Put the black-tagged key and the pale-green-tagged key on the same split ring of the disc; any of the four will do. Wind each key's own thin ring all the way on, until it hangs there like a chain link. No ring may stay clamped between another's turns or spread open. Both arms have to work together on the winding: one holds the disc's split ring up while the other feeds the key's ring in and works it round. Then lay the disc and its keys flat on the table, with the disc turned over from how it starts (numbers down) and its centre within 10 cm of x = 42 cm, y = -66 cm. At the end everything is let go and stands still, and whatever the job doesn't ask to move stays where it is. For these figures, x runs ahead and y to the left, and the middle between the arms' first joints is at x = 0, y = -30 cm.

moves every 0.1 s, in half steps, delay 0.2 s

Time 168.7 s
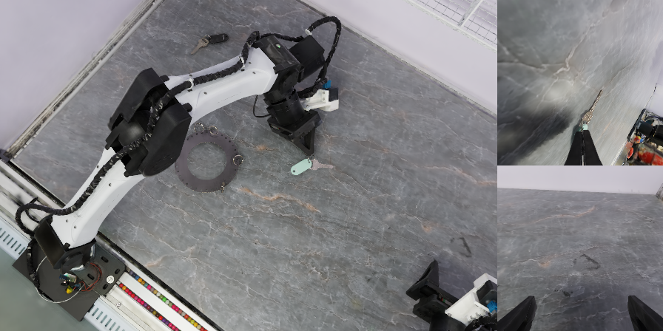C574 R597680247548545575585499447090 L533689309545571445548430447000

L500498500500500500514
L501496502500500500508
L501498502500500500505
hold
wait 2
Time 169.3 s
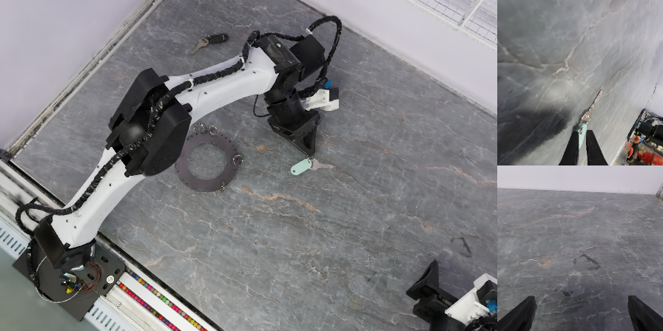C574 R597680247548545575585499447090 L533689309545571445548430447006

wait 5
L502502499
L502502499
L503504498
L505506496
L506506495
L506506495
L506506498
L504504499
L503504500
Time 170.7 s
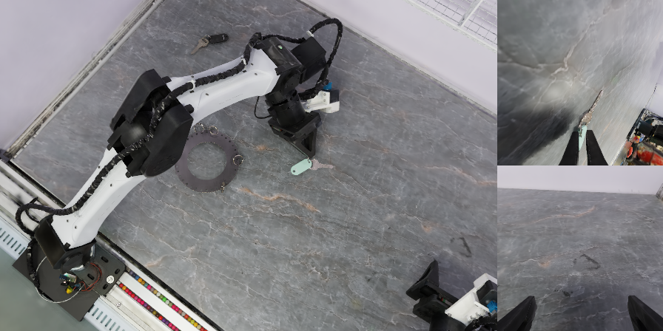C574 R597680247548545575585499447090 L534690308544571445548430448006

L503504500
L503504500
L502504499
hold
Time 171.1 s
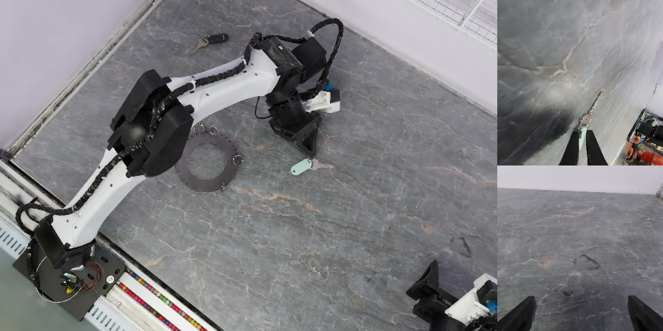C574 R597680247548545575585499447090 L534690308544571445548430447006

L499504498
hold
hold
hold
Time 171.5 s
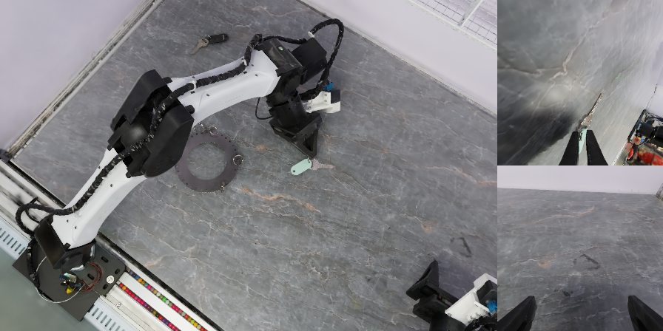C574 R597680247548545575585499447090 L534690308545571445548430447006

L499502498
hold
L500502497
L502502499
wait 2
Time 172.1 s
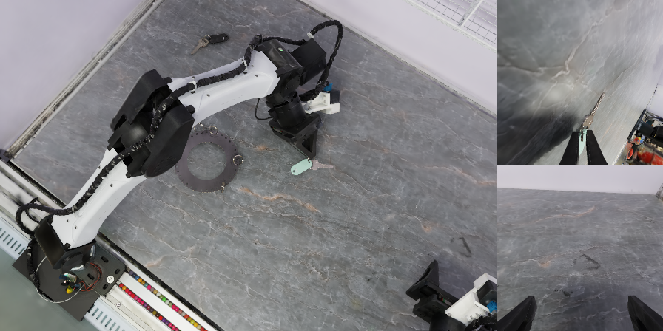C574 R597680247548545575585499447090 L534691308544571445548430448006

hold
hold
L502500499
L503500498
hold
L503500498
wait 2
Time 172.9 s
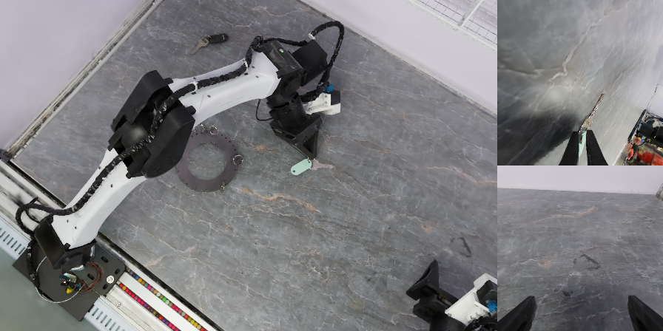C574 R597680247548545575585499447090 L534691308544571445548430447006

hold
hold
L500500500500500500494
L500500500500500500494
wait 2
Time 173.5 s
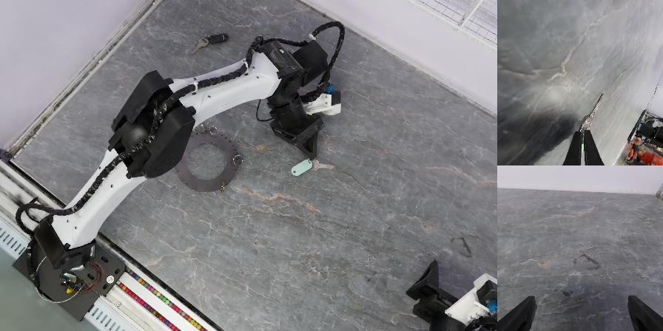C574 R597680247548545575585499447090 L535691308544571445548430447002

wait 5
R500500500500500500460 L500492500
R500500500500500500460 L500484500
R500500500500500500460 L500476500
R500500500500500500462 L500468500
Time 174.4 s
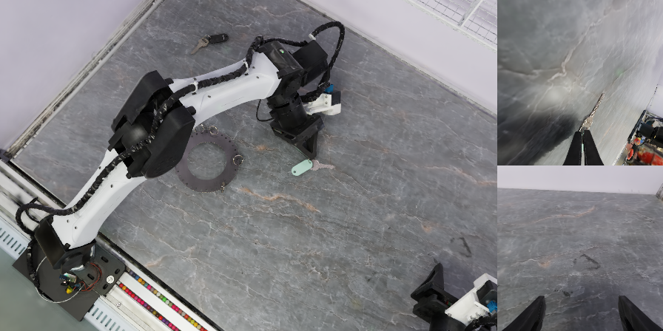C574 R597680247548545575585499447061 L535691308544571445548430447001

R500500500500500500472 L500462500
R500500500500500500490 L501456502
R473488507492490503500 L494442502512500503499
R446476515486480505500 L485426503526500508499
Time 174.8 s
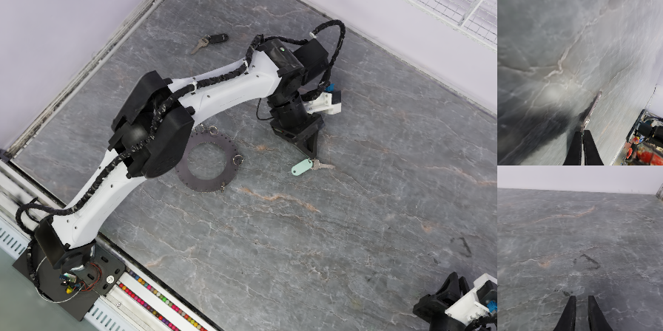C574 R597680247548545575585499447014 L534689307544571445548430448001

R447474516486480505500 L485430503525500507499
R443468520484478505500 L484408505532500506499
R433480517477476509500 L479400508536498508499
R441490511477478509500 L479418508531498509499
